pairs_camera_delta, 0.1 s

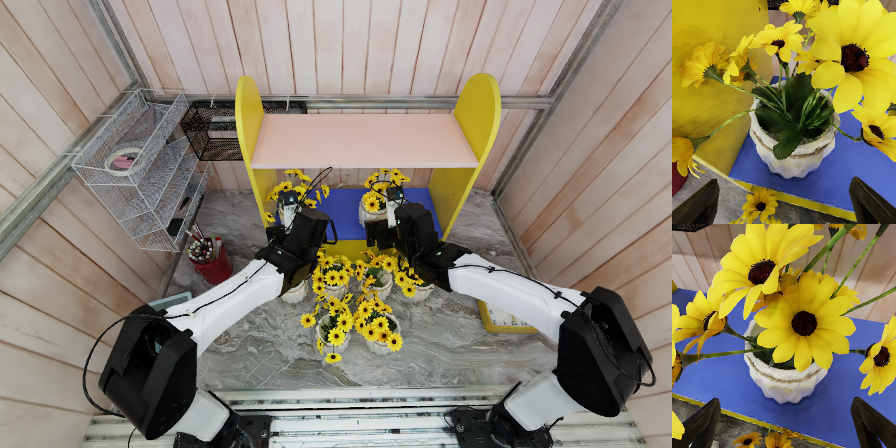R 127 -10 760, -24 -39 89, 96 -21 17, 94. L -107 4 751, -22 -38 90, 97 -19 16, 93. Camera 802, 0 -64 -77

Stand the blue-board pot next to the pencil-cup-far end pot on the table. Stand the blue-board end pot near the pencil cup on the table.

R: position x=-6 y=-9 z=+27 rotation rx=-6.1 ry=+0.9 rz=-1.4 grip=+1 | L: position x=-1 y=-17 z=+30 rotation rx=-5.5 ry=+2.7 rz=+1.6 grip=+1
